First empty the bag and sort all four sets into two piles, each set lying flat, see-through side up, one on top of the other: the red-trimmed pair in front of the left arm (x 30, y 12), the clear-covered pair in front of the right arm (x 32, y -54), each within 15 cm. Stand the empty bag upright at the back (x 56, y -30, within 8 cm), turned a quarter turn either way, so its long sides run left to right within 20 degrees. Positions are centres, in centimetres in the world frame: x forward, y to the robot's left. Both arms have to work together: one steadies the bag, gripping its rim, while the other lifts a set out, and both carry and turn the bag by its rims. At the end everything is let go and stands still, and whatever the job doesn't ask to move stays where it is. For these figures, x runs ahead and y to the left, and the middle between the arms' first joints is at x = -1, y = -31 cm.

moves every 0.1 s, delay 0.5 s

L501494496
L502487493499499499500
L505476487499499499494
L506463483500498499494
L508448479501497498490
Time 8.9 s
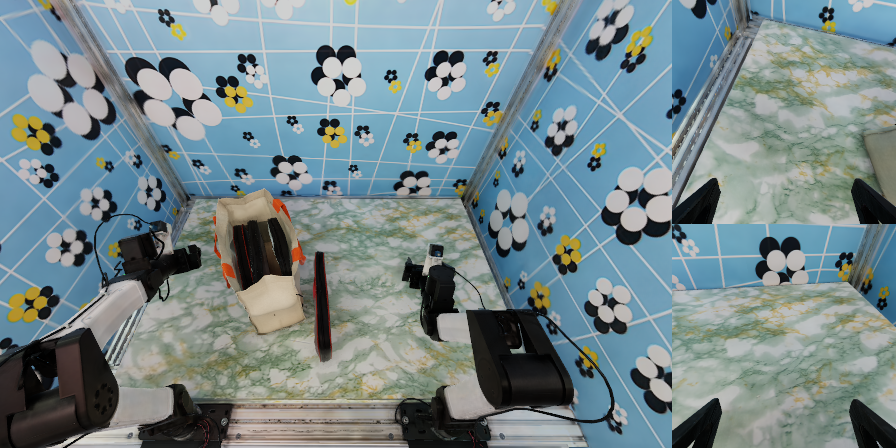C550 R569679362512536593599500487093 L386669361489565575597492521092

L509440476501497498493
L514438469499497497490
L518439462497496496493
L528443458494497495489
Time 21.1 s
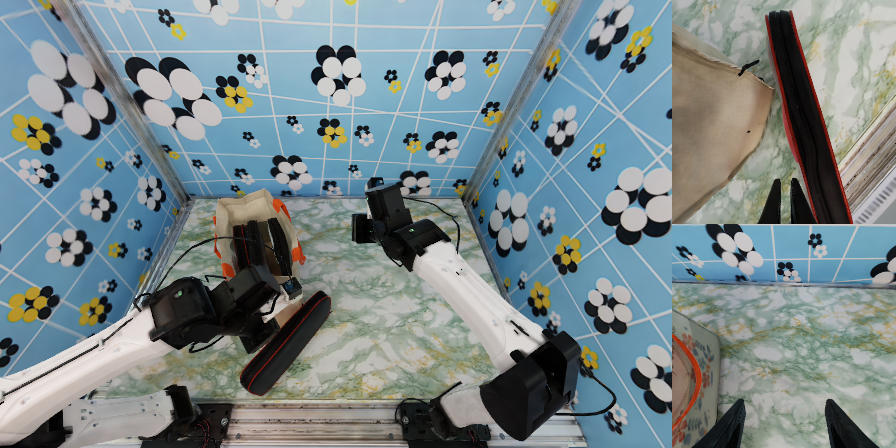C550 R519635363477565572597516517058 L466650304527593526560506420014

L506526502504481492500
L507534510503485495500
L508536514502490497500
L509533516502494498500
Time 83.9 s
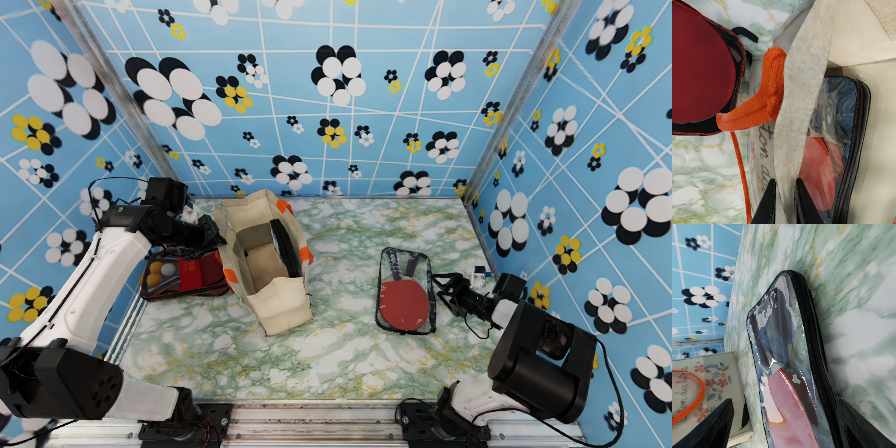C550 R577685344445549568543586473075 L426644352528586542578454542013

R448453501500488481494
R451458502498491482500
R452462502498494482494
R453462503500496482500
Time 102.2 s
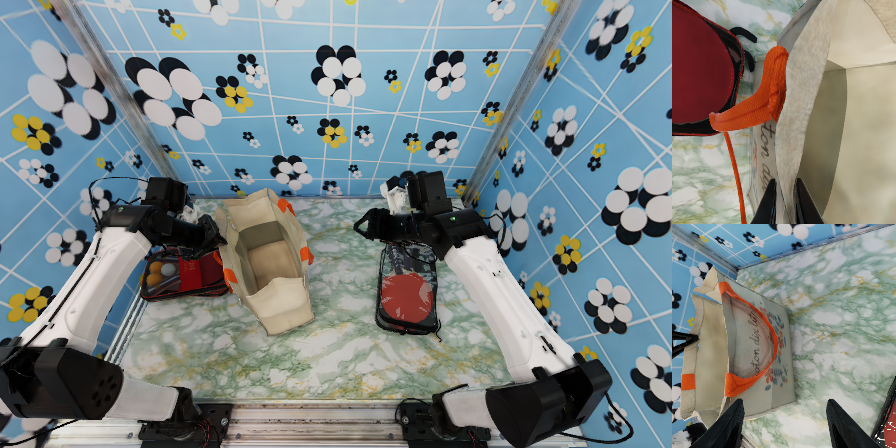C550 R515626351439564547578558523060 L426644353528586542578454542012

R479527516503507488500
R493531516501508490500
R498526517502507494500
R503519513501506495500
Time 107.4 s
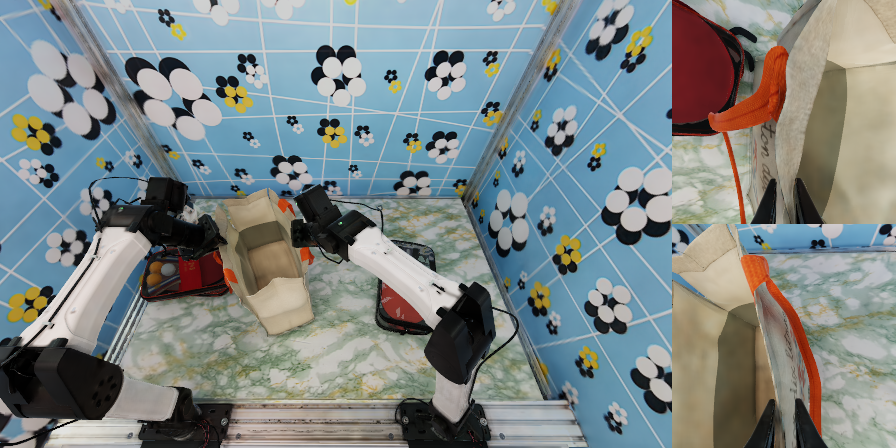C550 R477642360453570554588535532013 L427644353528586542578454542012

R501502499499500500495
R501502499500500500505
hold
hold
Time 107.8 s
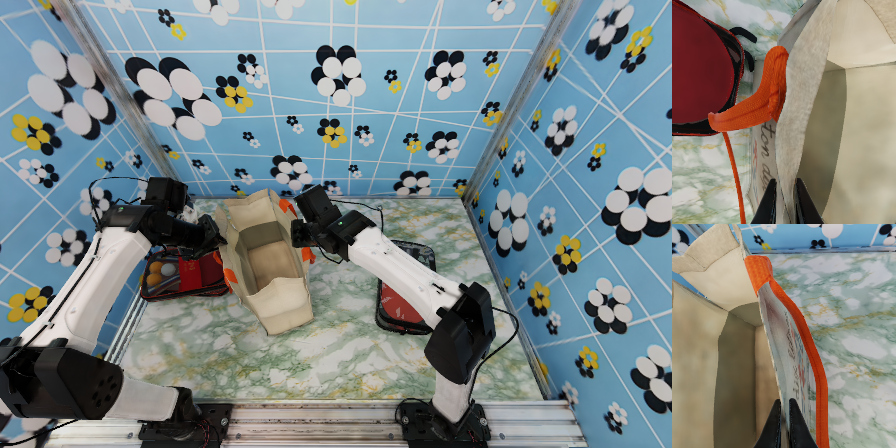C550 R477642360453570554588535532007 L427644353528586542578454542012

hold
hold
hold
hold
R501490499 L500490500
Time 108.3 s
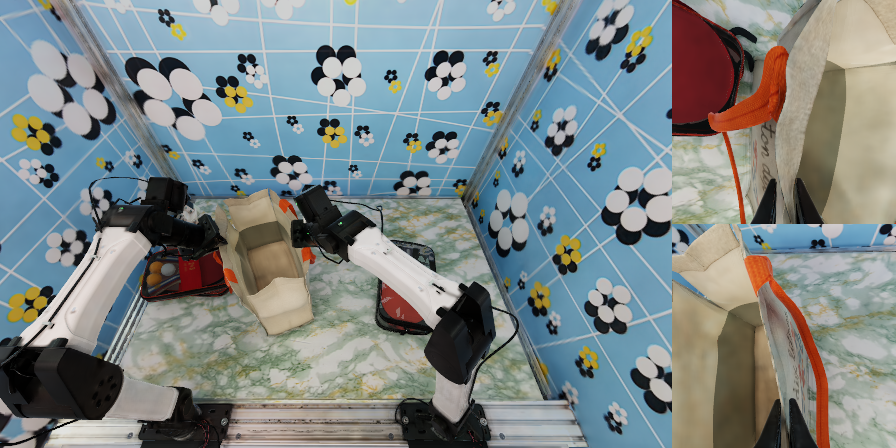C550 R477642360453570554588535532007 L427644353528586542578454542012

R501480499 L500480500
R504472501499498499500 L504472499500499500500
R507466504500496499500 L508468499502497500500
R514475509500492499500 L516474497501493500500
R521487512499489497500 L522482495500489500500
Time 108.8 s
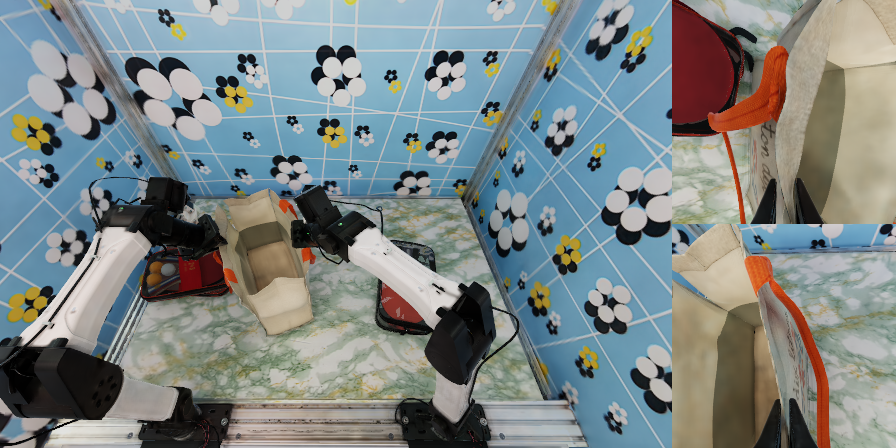C550 R477642360453570554588535532007 L427644353528586542578454542012

R528498517499485497500 L530491494499485500500
R530499519499481497500 L535494493499482500500
R531499522501479499500 L539494494501479500500
R530497524502477500500 L540493495502477500500
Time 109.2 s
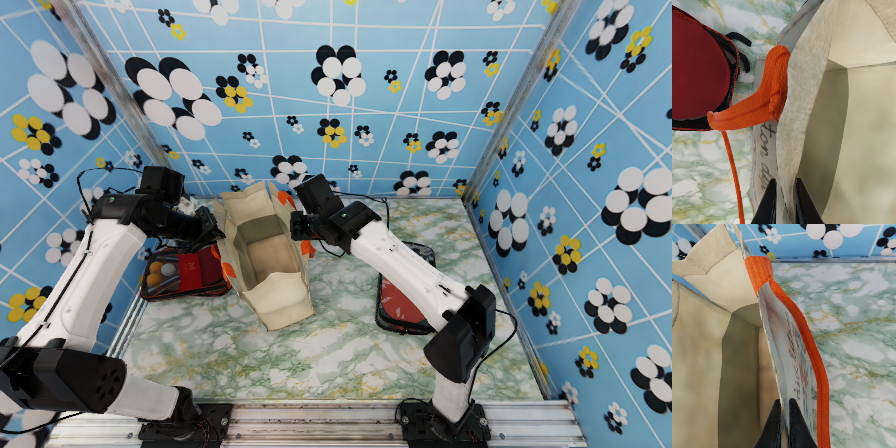C550 R478633360451568554587536532007 L428636353528586543578454543012

R528496523503477500500 L540493496502476499500
R526495523503477501500 L539494497502476499500
R522501518503478501500 L534500496501478499500
R520507514502480501500 L530505494501479499500
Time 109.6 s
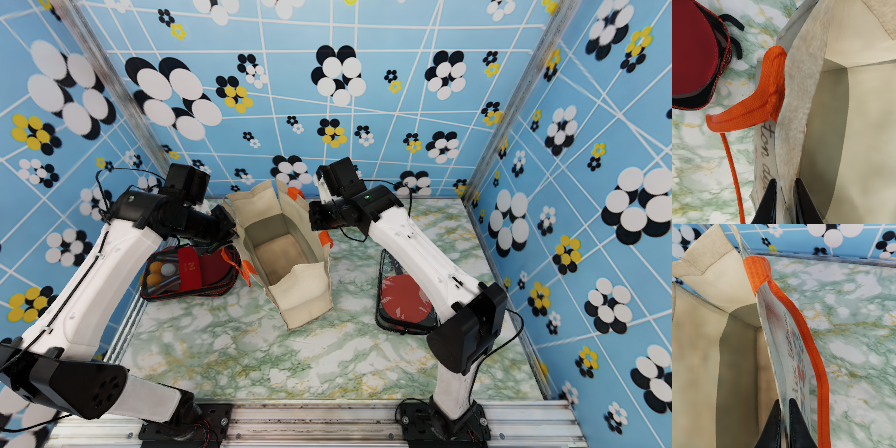C550 R488632365447571546584536541006 L439635351521587544573456552012

R513515508501484500500 L520511493500483500500
R508518506501487501500 L513515495500486500500
R502518503501491501500 L503515498500490500500
R499519502501494501500 L498518499501493501500
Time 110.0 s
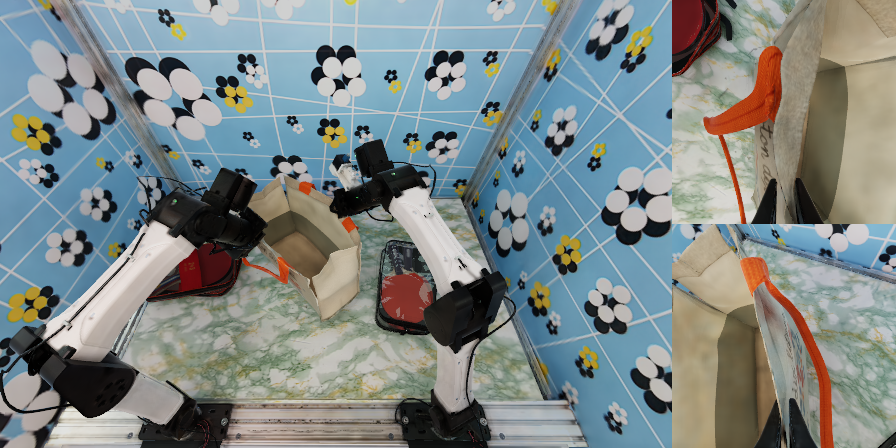C550 R500631373439571536574535557006 L455634350512586549563456564012

R498518503501495501500 L496518501501495501500
R499512502502497502500 L495514501502496501500
R499502502503497502500 L494505501503497501500
R499500500503498501500 L492504498501497502500
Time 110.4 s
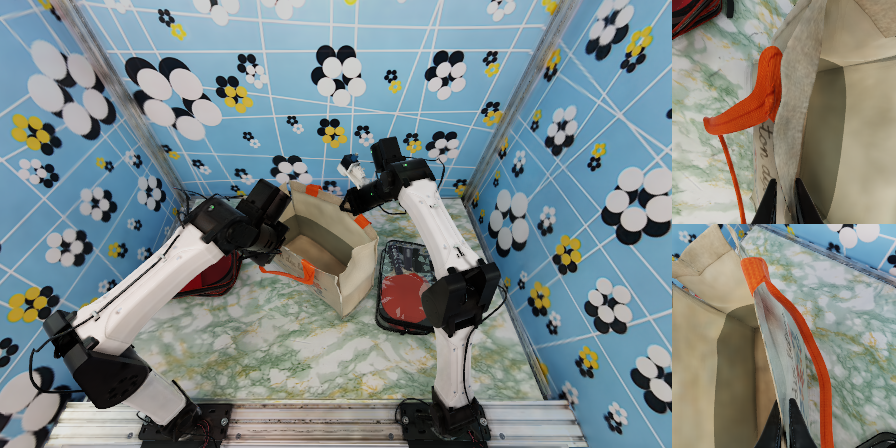C550 R505636376435571527567535566006 L464638348506587550554455571012

R498498500502498501500 L491504497500498502500
R499498499 L491504496499498502500
R499498499 L492503496499498502500
R499497498 L491503495499498502500
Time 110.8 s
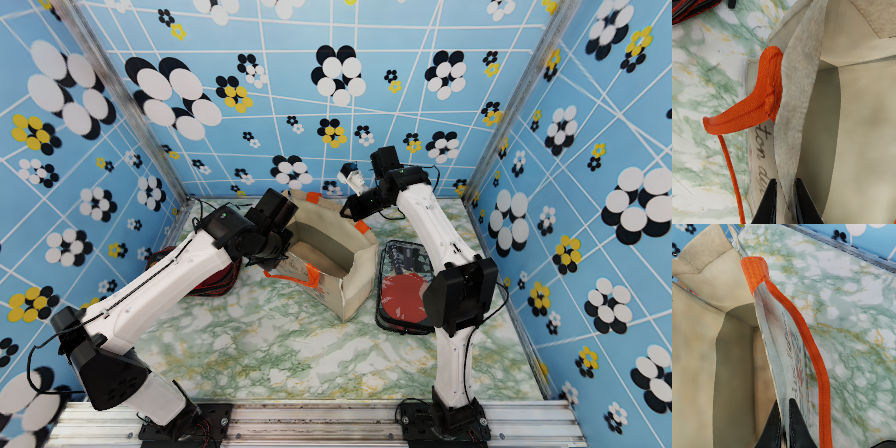C550 R505642377434571525565537567006 L465643348505586550552455572012

R499497498 L492503495499498502500
R500497498 L492503496498498502500
R500498498 L494502498499498502500
R500498498 L495502499
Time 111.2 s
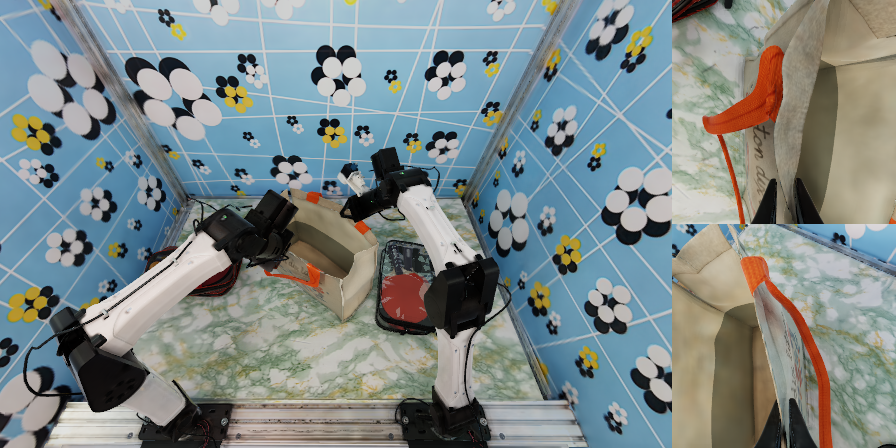C550 R505643377434571525564536567006 L465643349505586552552453572012

R499497498 L496501500
R499497498 L496501500
R500497498 L496501500
R500497498 L496501500
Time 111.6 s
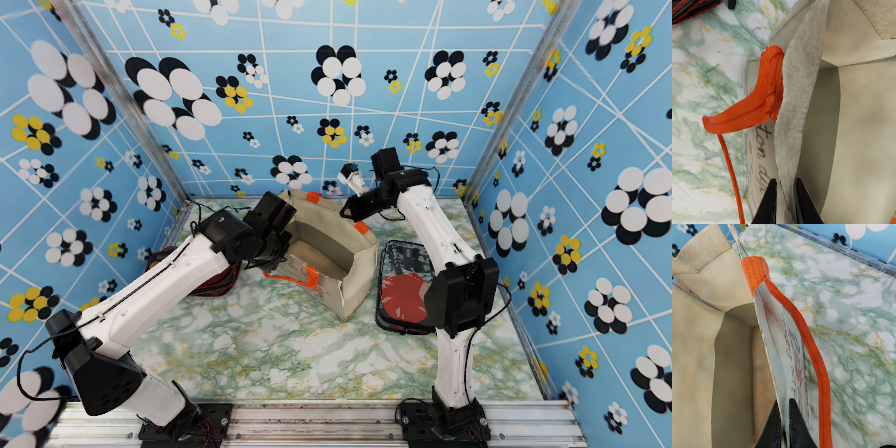C550 R505643377434570525564536568006 L465643348505586551551454572012

R500497498 L497501500
R499498498 L497501501
R500498498 L497501501
R500498498 L497501501
R500498498 L497501501
R499498498 L497501501
R500498498 L497501501
R500498499 L497501501
R500498499 L497501501
R500498499500499500514 L497501501500500502514
R500498499500499500514 L497501501500500502508
R500498502500501500523 L500500500500501501517
R500499506500503500515 L510498500500503497511
R500501507500503500508 L513498500500504496508
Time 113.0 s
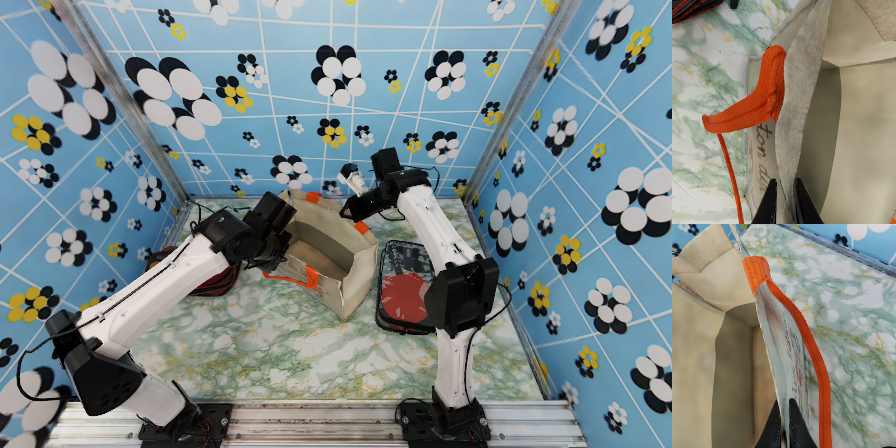C550 R505643377433570525564536568006 L464643348505586551550454573012

R500502507500503500500 L513498500500504496500
R500504506499503500500 L512498500500504496500
R500504506 L511498501500503496500
R505497505500502499510 L508490497500503497511
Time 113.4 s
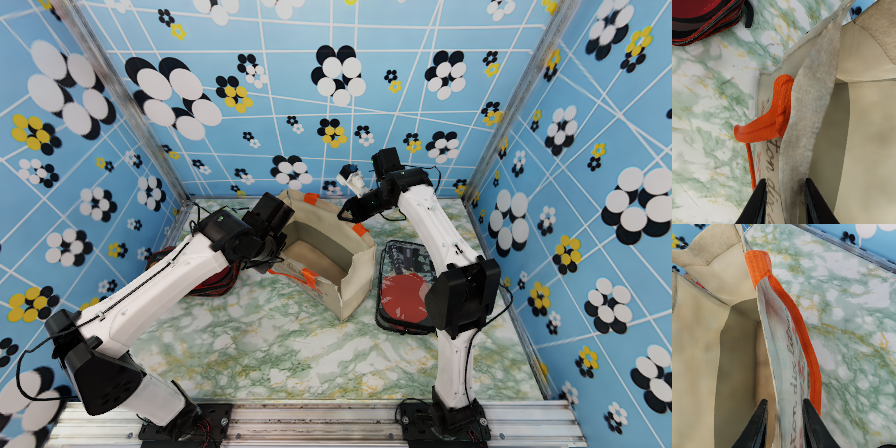C550 R505642375433570523561536571029 L460644348498586551550457575029

R509489504500501499510 L504482493500502498511
R514482503499501499508 L500472488500501499508
R519484501496501498500 L495468484
R521487497495500498500 L492465480
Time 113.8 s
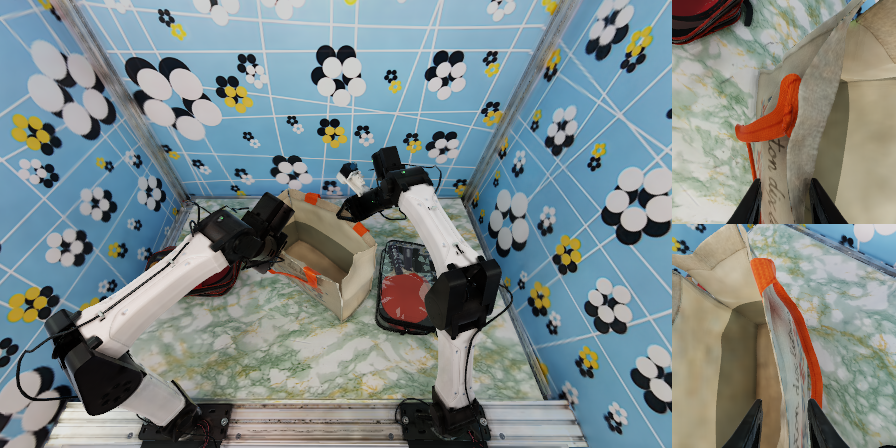C550 R505641376432570524561536570033 L460644348499586551550457575033

R521489494495498499500 L489464476
R519488486495501499500 L487463479500503502500
R518485481495504499500 L484464482500506504500
R512484472493511497500 L483470490502512507500
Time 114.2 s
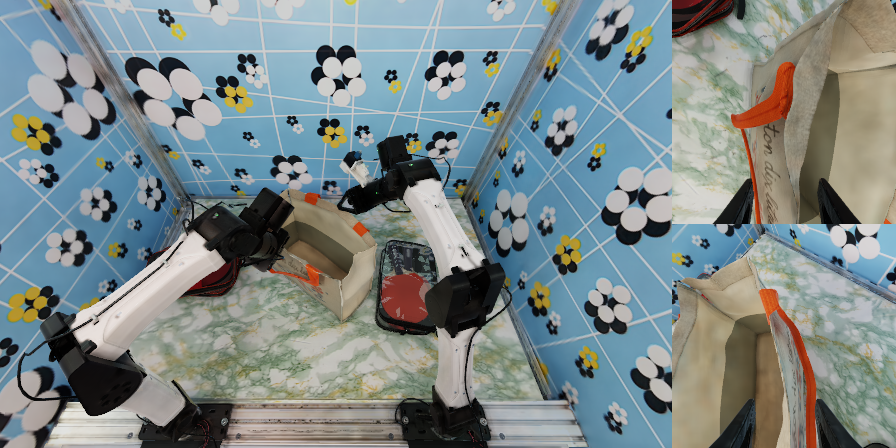C550 R507631378432567530563533571044 L463639346503586551551455573045

R509474466494518496500 L484472497503518509500
R505470459495526495506 L484480506503523512506
R499472455495531494506 L485482512505526512506
R497484458494535494506 L488487517506529513506
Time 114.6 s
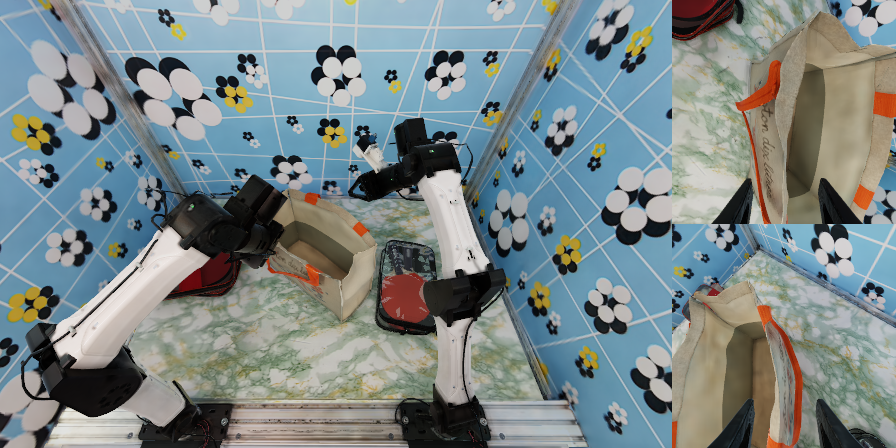C550 R514622379433566534565530569045 L462627342505585552552453572045

R499492466495538494500 L492491520506530513500
R503503472495540495505 L495490524508532512500
R505505473497541496500 L497488527510533511500
R507505473499540497500 L497488528511533511500
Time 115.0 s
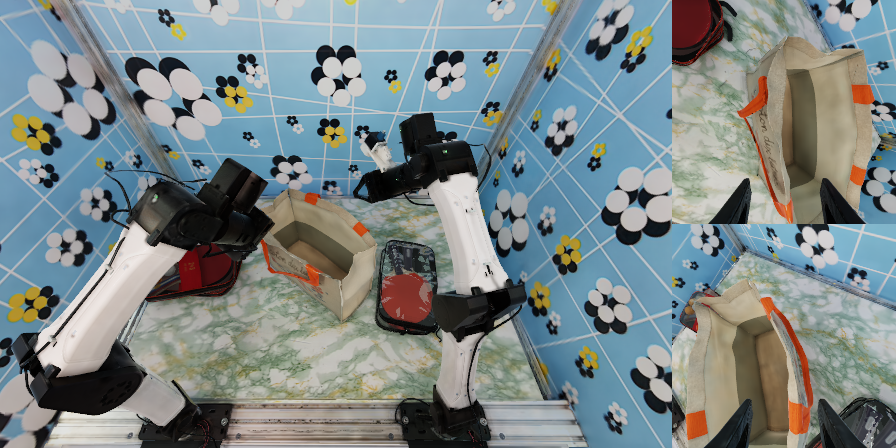C550 R516613368442570542577531556049 L458617342509583555565453560049

R508502473502540498500 L498487529512534510500
R511505473504539498500 L499488530514534510500
R513509473504538497500 L499489530514535510500
R515514475505536496500 L499490530516535510500
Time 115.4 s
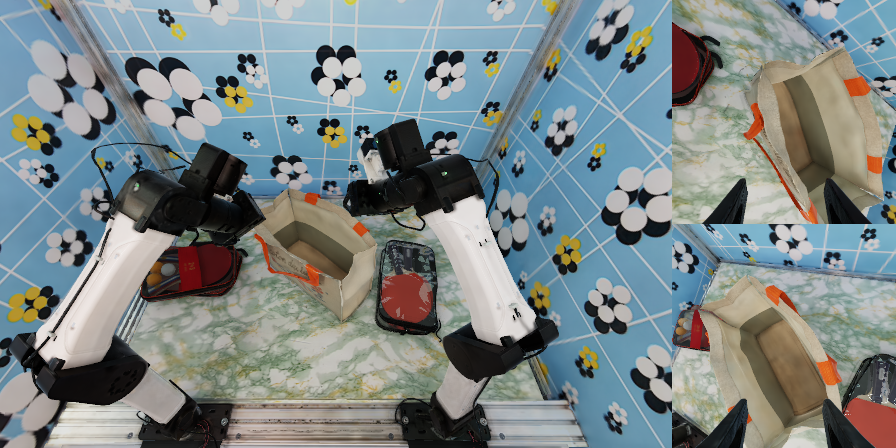C550 R512608352459574553591529530055 L453615347514583554583461539053

R516515477506535496500 L500489532517536509500
R519521481505533494500 L500491532518536509500
R520523485505530493500 L501492532518536509500
R521531496502524490500 L502495532519536509500
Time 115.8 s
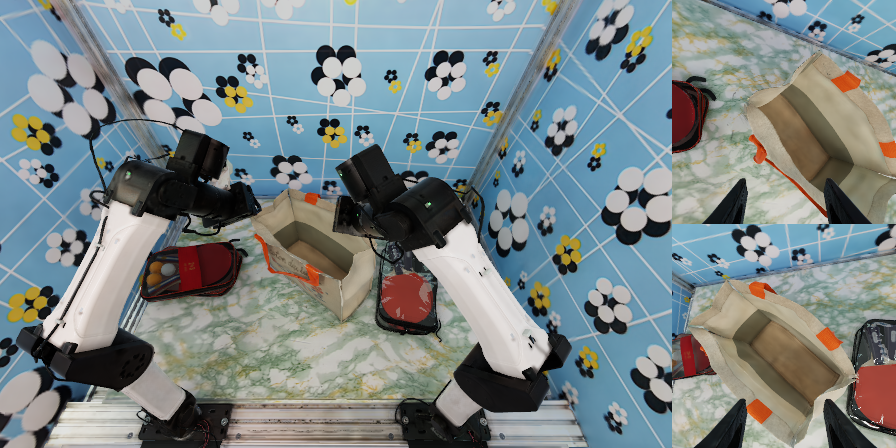C550 R509607343475574563596529504056 L450614354521581555593467514053

R519540505498519487500 L503497532520536508500
R516538511496512486500 L506503533520534507500
R512534514495507487500 L508507534520532506500
R510523511497504489500 L513514532517525504500
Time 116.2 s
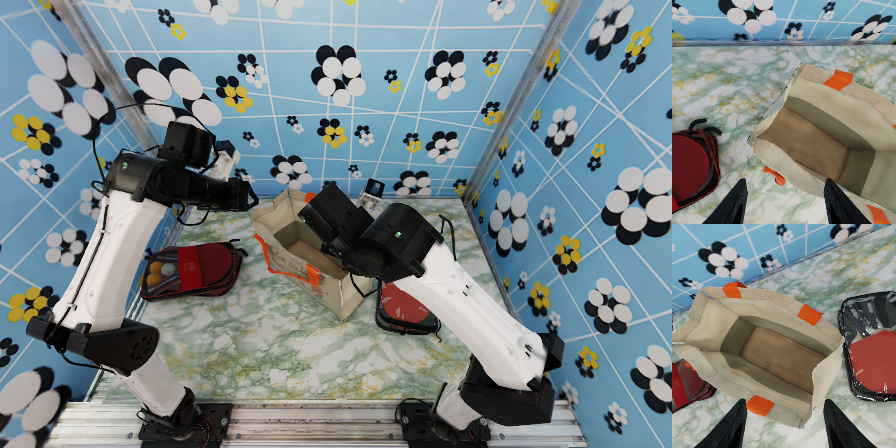C550 R508612332497572569592529475056 L447614364532578554595477477053

R508515507498502491500 L516522529513519502500
R505510503499501492500 L516522524509512500500
R505510503499501492500 L515516521508507499500
R505510502499500492500 L512505516507504498500
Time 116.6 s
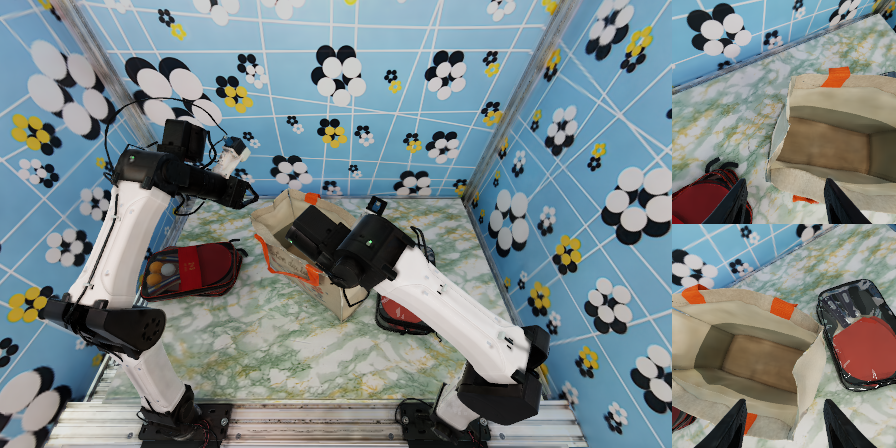C550 R511621332512574567589523460056 L446618373542575551584489447053

R505510503499500492500 L508498511507503498500
R505509502499500492500 L506494508506503498500
R504506502500500494500 L505496506504502498500
R503503500500500496500 L504495505504502498500
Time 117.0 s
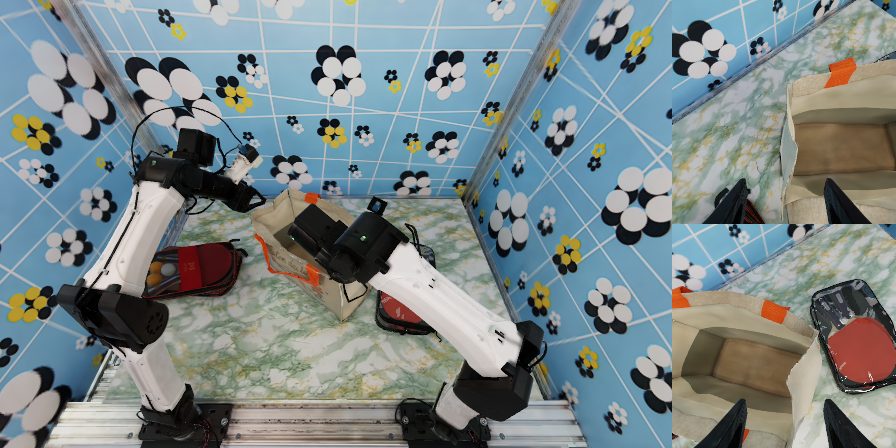C550 R512623334515574566588521457056 L448626379548573549575496433053

R503500499 L504496504503502498500
R502499499 L504497503503502498500
R502499500 L503498502
hold
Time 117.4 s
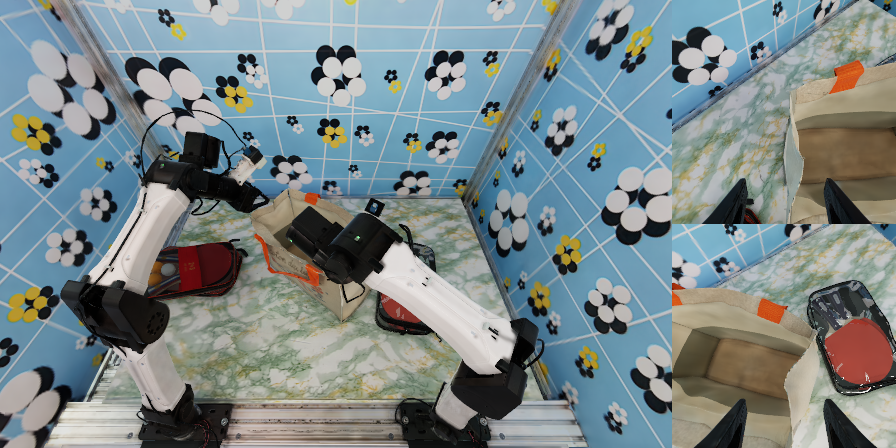C550 R513625335518574565588517457056 L450628381548571550574498432053

L501497500
hold
hold
hold
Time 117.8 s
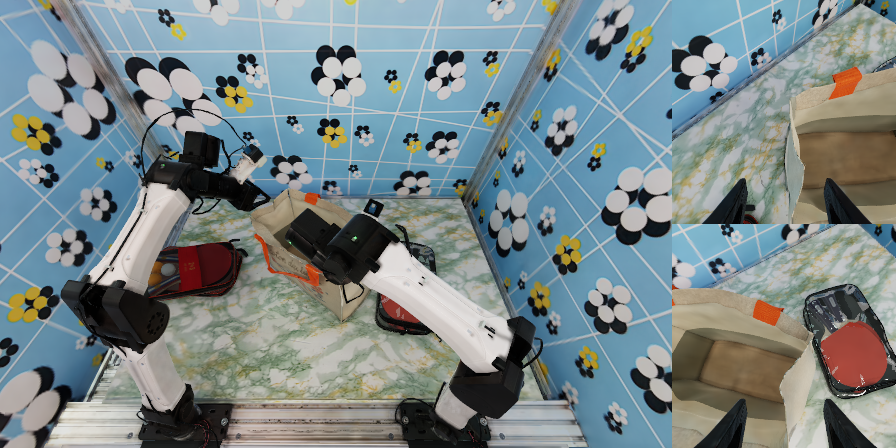C550 R513626335520573565589514456056 L450627382550570552573499431053

R501506499 L504505498
R502514498500501500500 L509511497
R503523501 L513521499
R503524505502501503500 L514521502
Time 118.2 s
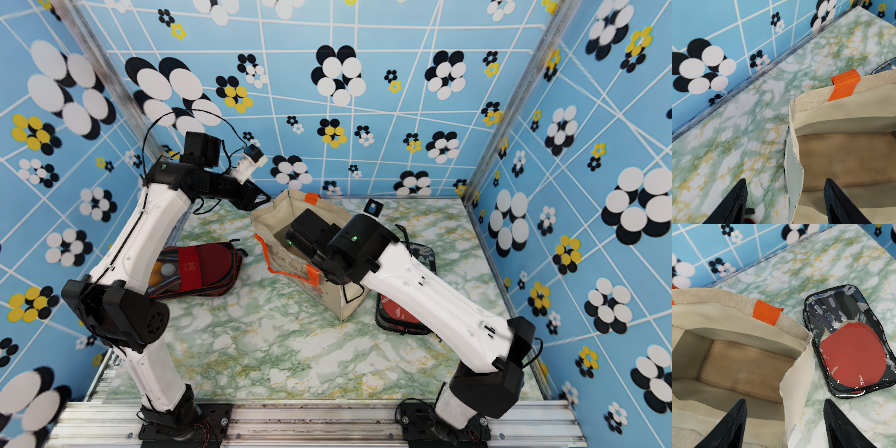C550 R513626335520573565589514457056 L451627383551569552572499431053

R501520510504501505500 L510516508504497500500
R499517514504501507500 L506513512505496500500
R496513514504500507500 L503507512505496500500
R495511512504500506500 L502506511505496500500
R495504507503499506495 L500503508504496500495
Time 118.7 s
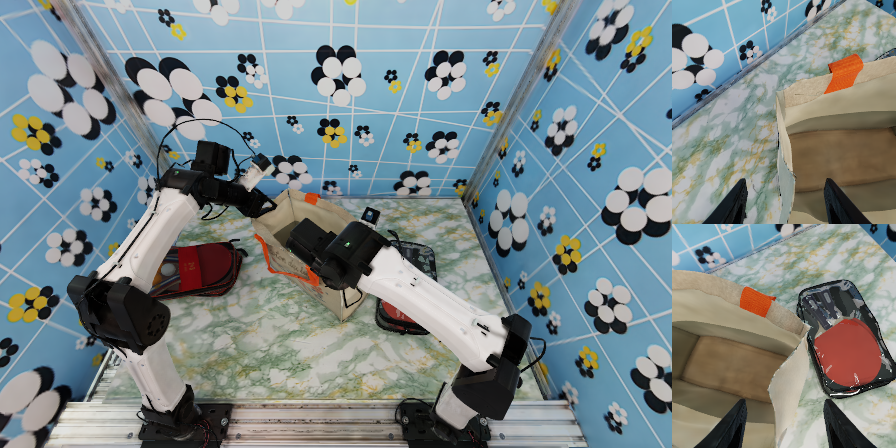C550 R515633334524575562590508456056 L455636382552571548570496429053

R495498504503499506495 L498501506502496500495
R496494502503500506490 L498502502500496500490
R498494501502500505490 L498502500499497501490
R499494500502500505490 L497503500499497501492
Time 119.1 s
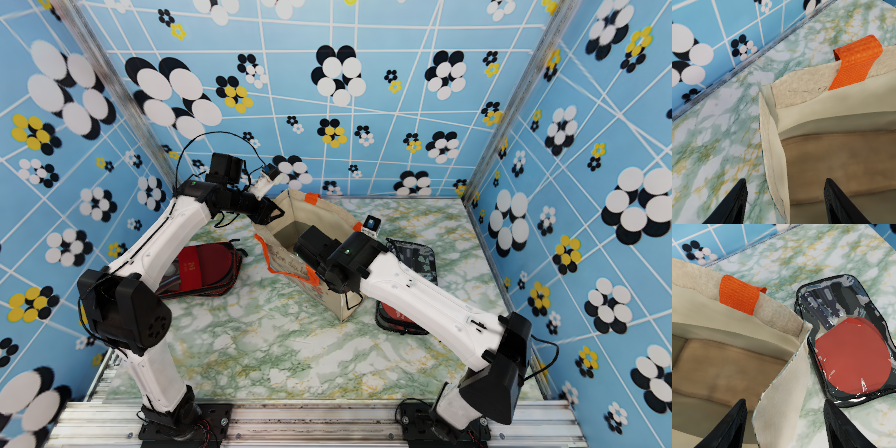C550 R516642337525574562589508455056 L458643384552570548570497429053

R499495499501500504494 L497502500499497501500
R499496499501500504500 L497502500499497501500
R499498499 L497502499
L498502498
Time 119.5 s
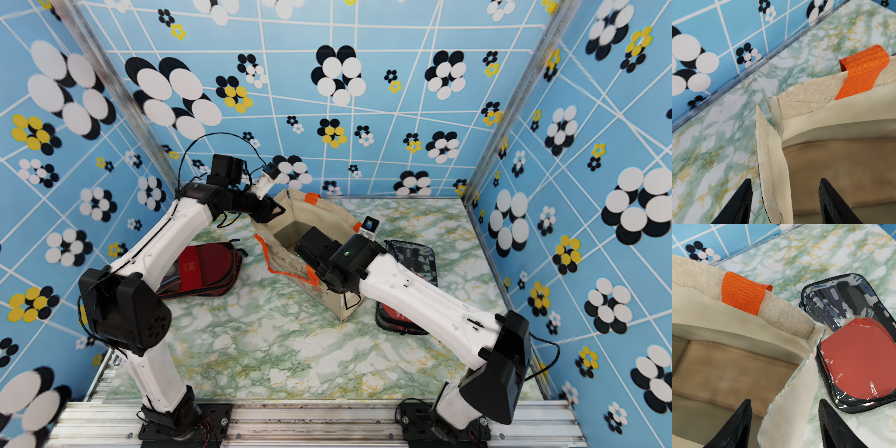C550 R515643339524573564589510455046 L458642385552568551570499429044

L499502497
R499501500499500500495 L499502497498500500495
R500501500500500500495 L499502497498500500495
R500500500500500500490 L499502498498500500490
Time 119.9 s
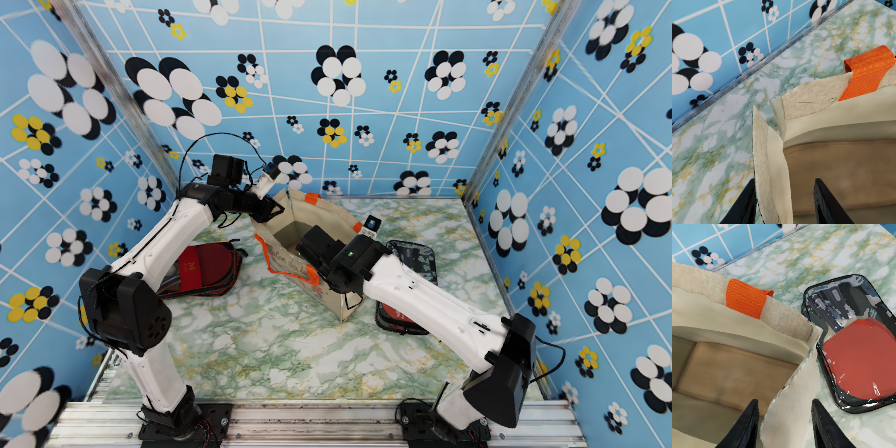C550 R515642339522573565589513455039 L458643386551568552571499430039

R500501500500500500490 L499501498499500500490
R500500500500500500490 L500501498499500500490
R500500500500500499490 L500502498499500500490
R501500500500500499490 L500502498499500500490
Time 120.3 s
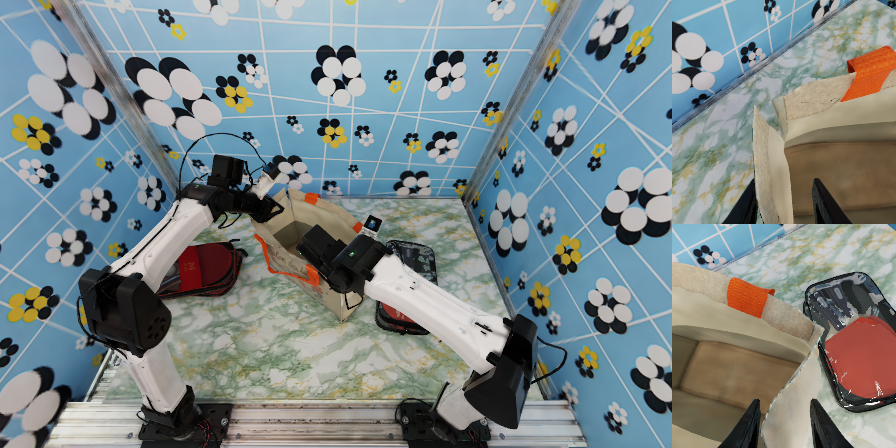C550 R515642339521573565588514456035 L458643386551568553572500431036

R501500500500500499490 L499502498498500500490
R501500500500500499492 L499502498499500500492
R499500500500500500492 L500502498499501500494
R496501501500500501493 L501502500499501500495
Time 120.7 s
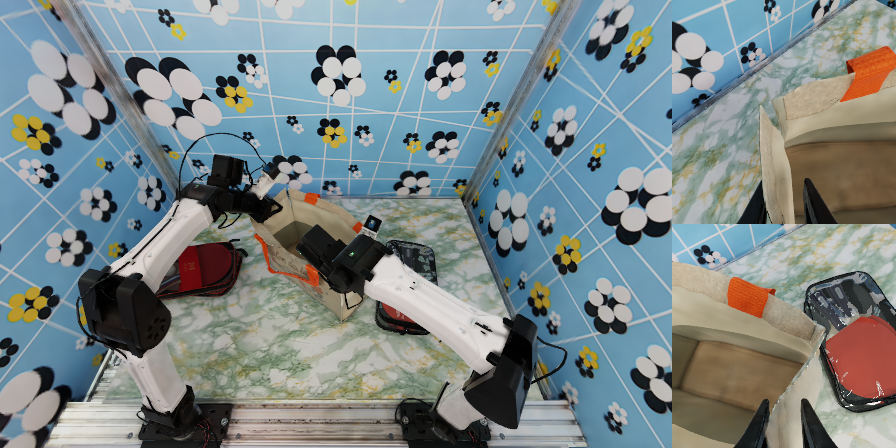C550 R515642339520574565588515456021 L458642386551568553572500431022

R495501501500499502495 L501503500499501501495
R494501502501499502495 L502503500499501500495
R494501502501499502505 L501503500499501500495
R494501502 L501502500499501500495
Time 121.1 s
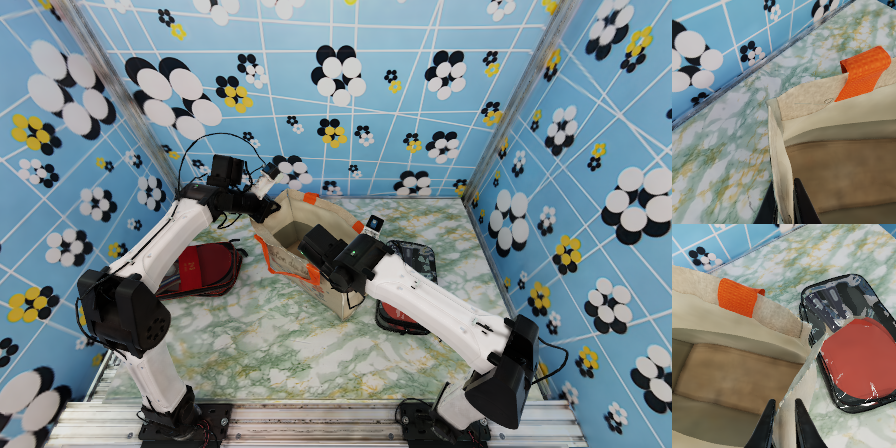C550 R517642339522573564588513455014 L458642385551569552573499431009

R494501502 L501503500500501500505
R494501502 L501502500
R494501502 L501503500
R494501502 L501503500
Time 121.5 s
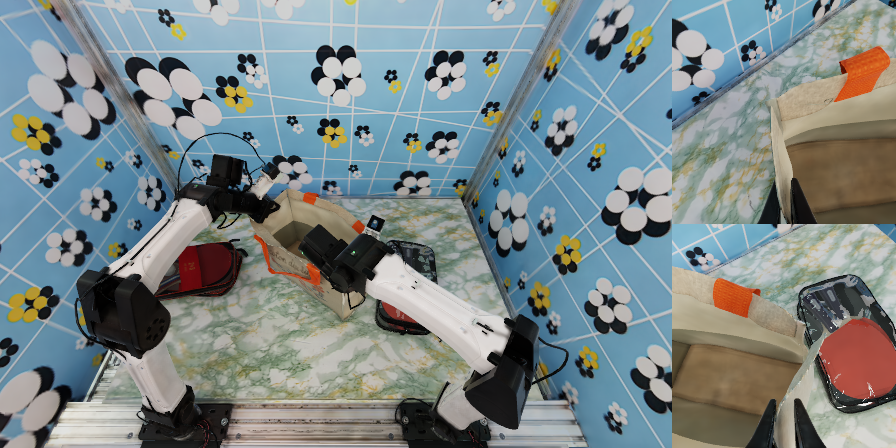C550 R517642338523573564588512454014 L458642385550569553573499432006

R494501502 L501503500
R494501502 L501503500
R494501502 L501502500
R494501502 L501502500
R494491502 L501492500
R494481501 L501482500
R495473505500498502500 L501474502
R499466508 L502468504500500499500
R504469514501495500500 L505471507501498498500
R507476519501493499500 L505477508500496497500
R509485527500490498500 L503485510500493497500
R509488534501489498500 L502488514501491497500
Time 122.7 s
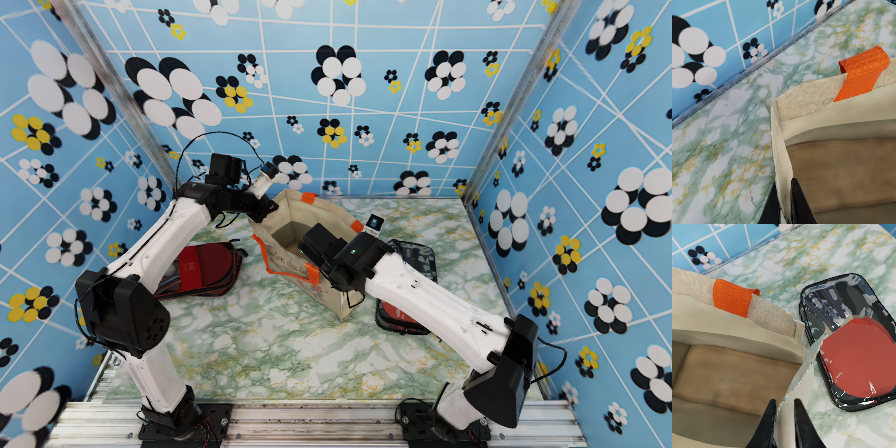C550 R516640339522574564588513455014 L456641385549570552574500432006

R509488542502486499500 L501489516502489498500
R508488548503484499500 L500488519504488498500
R506489553503482499500 L500487521505487498500
R505488556503481499500 L500485523505486498500
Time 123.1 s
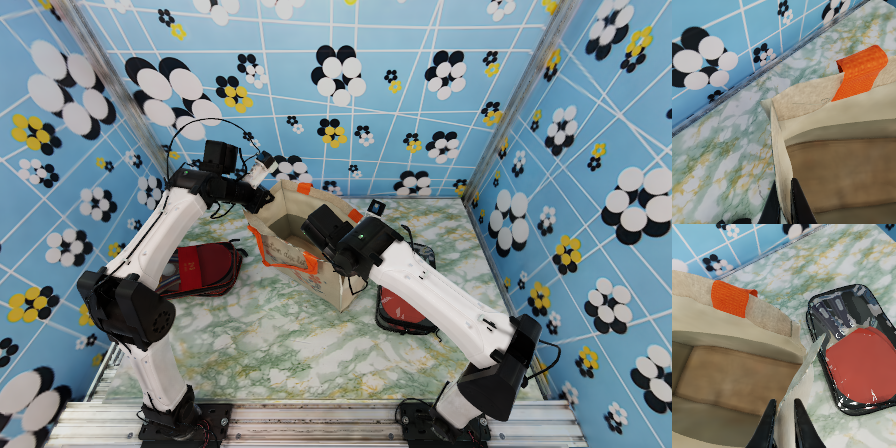C550 R516634343518575564590514458013 L454635387545571554576500435006

R504487558504481500500 L501483525506486498500
R504486558504480500500 L502482524507486499500
R502487555503480500500 L502483522506486499500
R500488553503480500500 L502483521506486499500
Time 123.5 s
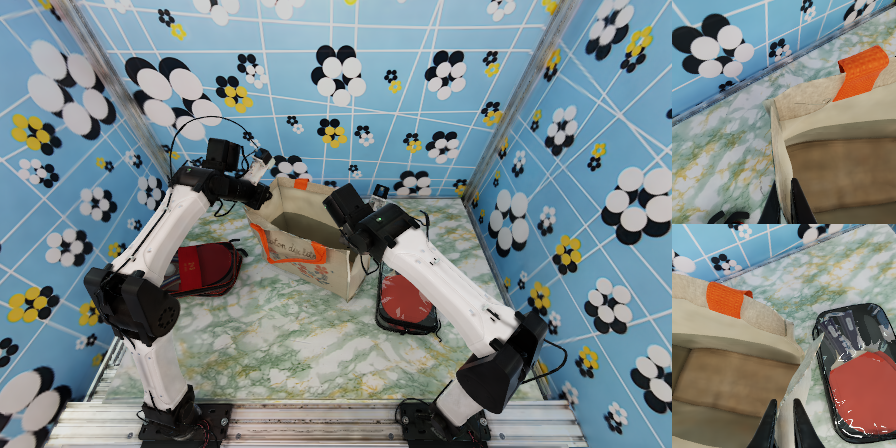C550 R520634354511576564594514468012 L452636390538573557584498446006

R499489548503481501500 L503484520506488499500
R500490543502483501500 L504486517506489499500
R499494536502485501500 L505490514505491499500
R499499529501486500500 L506494513505492499500
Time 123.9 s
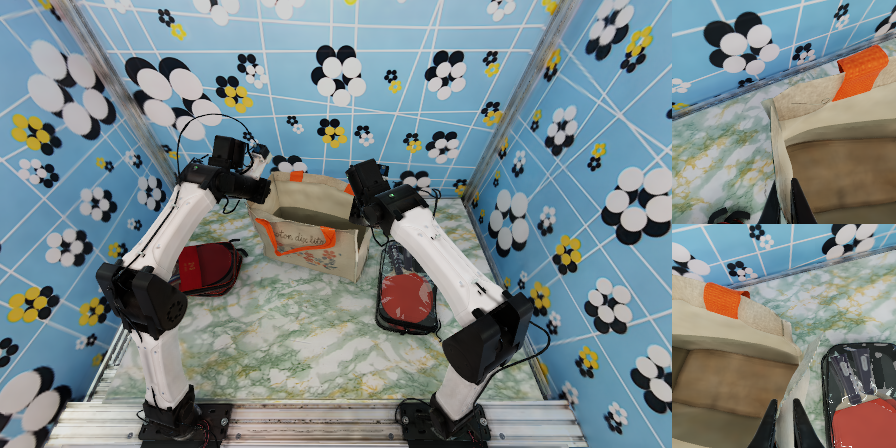C550 R523634372500576565598513484012 L450636396527573563592499461006

R500508519500489500500 L508501510504495499500
R500512513500491500500 L509506509505497499500
R500513507500494501500 L509509509505500499500
R499514504501496501505 L507506508506501499500
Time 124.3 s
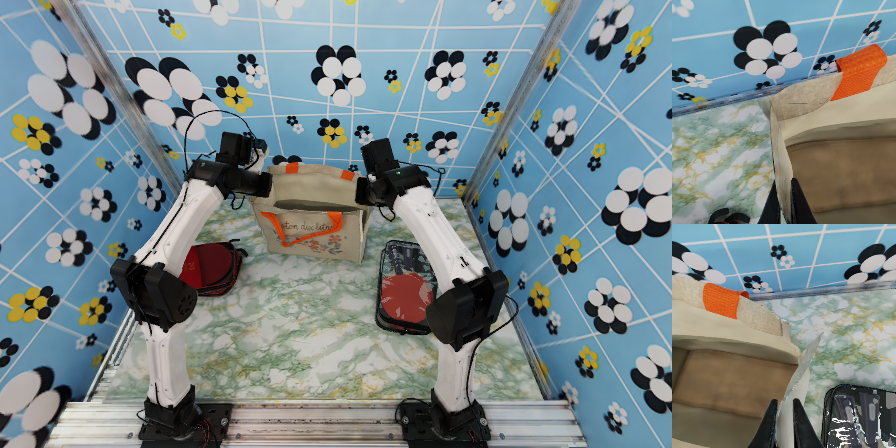C550 R524633389490575566599514499012 L448636401516572567597500476006

R498511502501497502500 L506501508507501499500
R498506500502498503500 L506505508506502500500
R498506500500498503500 L507505509505503500500
R498505499499498502500 L507504509504503500500
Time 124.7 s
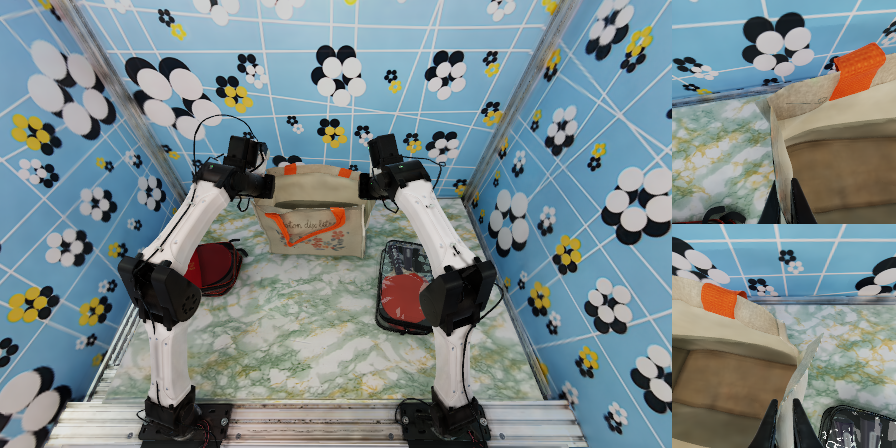C550 R525637395485575564599513507012 L448639402511573567599501483006

R498505499498498502500 L508503509503503500500
R498505497497498502500 L508503508503503500500
R498505497497498502500 L508503507502503500500
R498505497497498502500 L508504507502503500500
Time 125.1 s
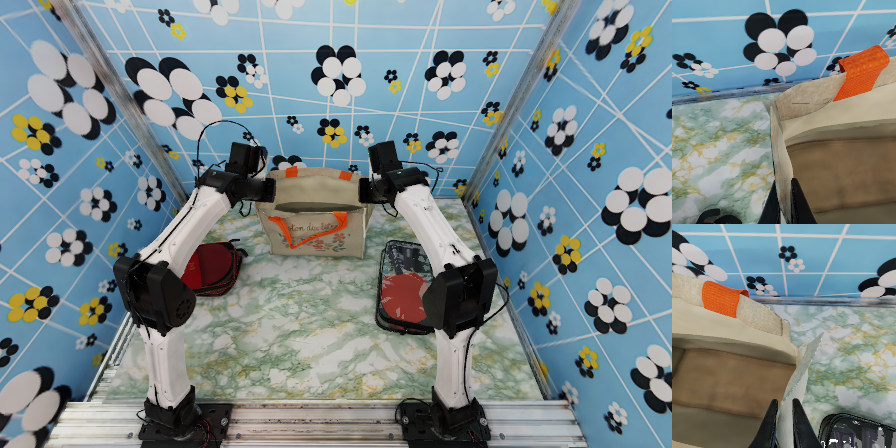C550 R525641396485574566599512509011 L448642402510571569599500485006

R498505497497498502500 L507503507502503500500
R498505497497499502500 L507503507502503500500
R497505497497499501500 L508503507502503500500
R497504496 L507503506502503500500
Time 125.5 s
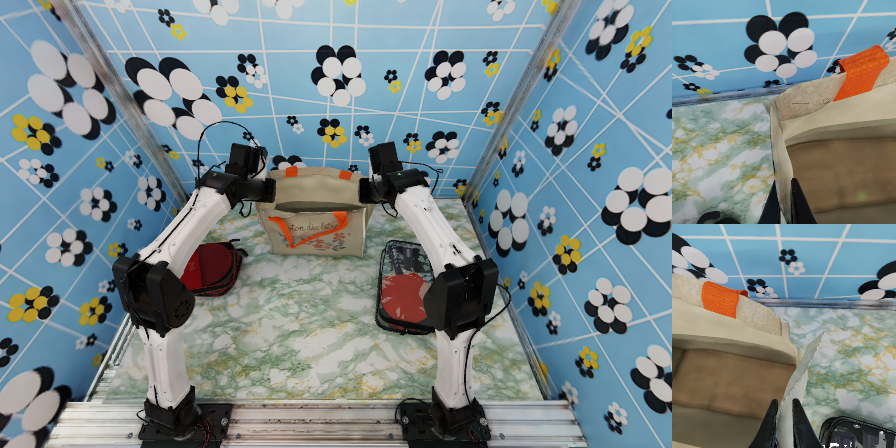C550 R525641397484573566599512509011 L448642402510570570599500486006

R496504497 L506503504
R496503497 L506502503
R497503497 L506502503
R497503497 L506502502
R497503498 L506502502
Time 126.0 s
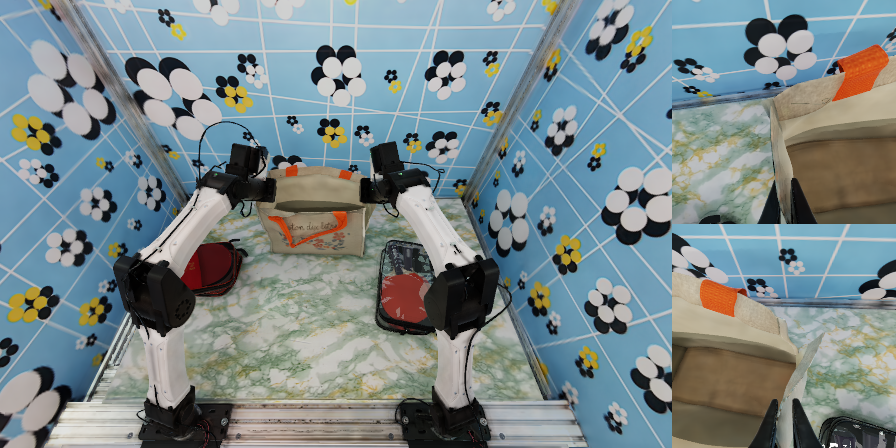C550 R526641397484573566599513510011 L448642403510570571599501485006

R497503498 L506502502
R497503498 L506502502
R497503499 L506502502
R497502499 L505502502
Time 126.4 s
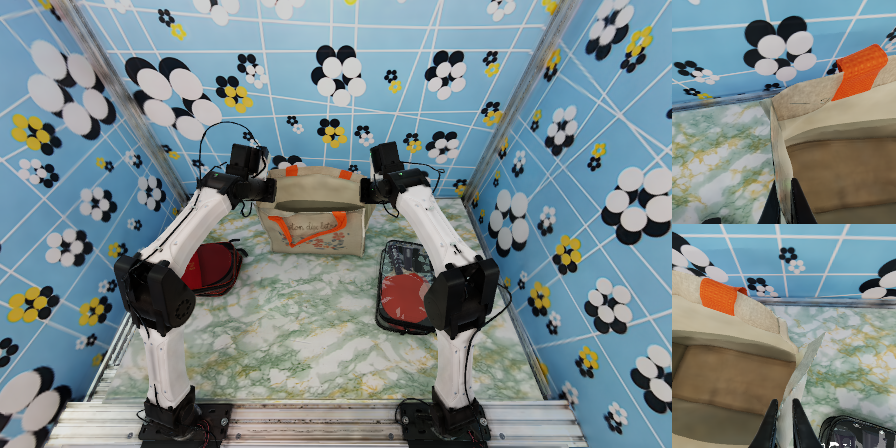C550 R526641397484574566599513510011 L448642403510569571599502484006

R497502499 L505502501
R497502499500499501514 L505502501500501498514
R497502499500499501509 L505502501500501498514
R503502501500501499518 L503502501499500499524
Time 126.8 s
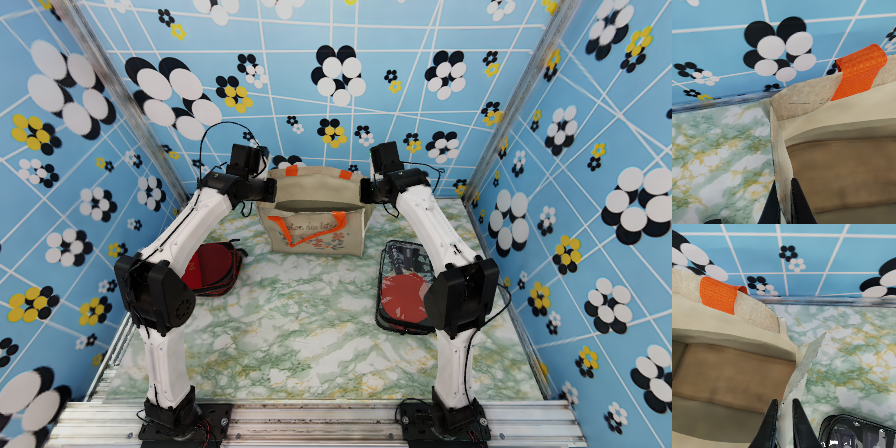C550 R526642397484574565599513510011 L448642403510569572599502484006

R515499505502506496512 L493501500499497501515
R520496506503507495508 L489500500499496502508
R518494505503506496500 L487499500499495502500
R516494505503506496500 L488499500499496502500
R513493504503505497500 L489499499499496501500
